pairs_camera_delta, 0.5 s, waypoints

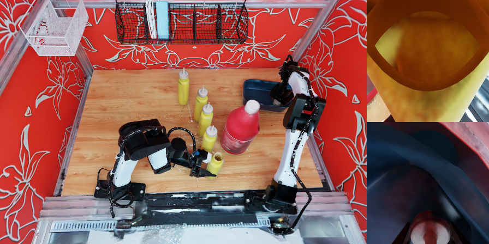R 498 -108 1068, 13 40 91, 68 63 -38, 43. L 124 189 817, 95 31 -1, -27 82 -51, 49. Camera 871, 1 -51 -86

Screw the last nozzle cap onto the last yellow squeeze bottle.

R: position x=-23 y=-24 z=-60 rotation rx=+0.4 ry=-4.0 rz=-6.3 grip=-4 | L: position x=+0 y=+0 z=+0 grip=-4
